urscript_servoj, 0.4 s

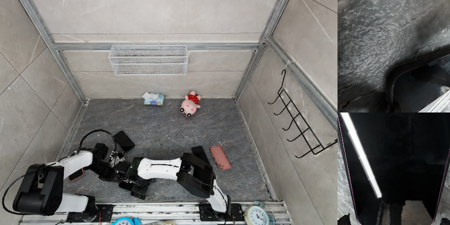R joints 74 118 86 -59 0 1, 111 60 27, -1 -1 -100, 95 -30 0, 82. L joints -7 81 33 -50 32 12, 146 198 17, -19 -51 -84, -23 -81 55, 6. Camera -117 -57 888, 64 -1 -77, -1 -100 0
servoj([1.2848, 2.0679, 1.4953, -1.0215, 0.0040, 0.0108]) # right
rq_move(25) # right
servoj([-0.1181, 1.4161, 0.5685, -0.8649, 0.5651, 0.2117]) # left
rq_move(238) # left

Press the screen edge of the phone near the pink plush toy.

servoj([1.2849, 2.0664, 1.4896, -1.0207, 0.0043, 0.0151]) # right
rq_move(23) # right
servoj([-0.1423, 1.4713, 0.5047, -0.7352, 0.5114, 0.2161]) # left
rq_move(255) # left
